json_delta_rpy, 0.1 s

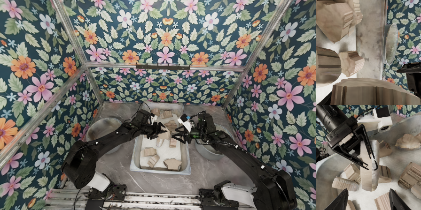R 266 -64 230, 22 87 -45, 88 -37 -29, 57. L 290 10 193, 20 -81 -55, -1 -56 83, 70. Camera -118 34 865, 69 2 -72, 4 -100 1

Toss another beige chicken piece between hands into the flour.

{"right": {"position": {"x": 0.3, "y": 2.8, "z": -0.8}, "rotation": {"roll": 0.2, "pitch": 0.3, "yaw": -0.1}, "grip": 0.63}, "left": {"position": {"x": 0.2, "y": 0.8, "z": -1.9}, "rotation": {"roll": -1.1, "pitch": 1.6, "yaw": 0.9}, "grip": 0.74}}
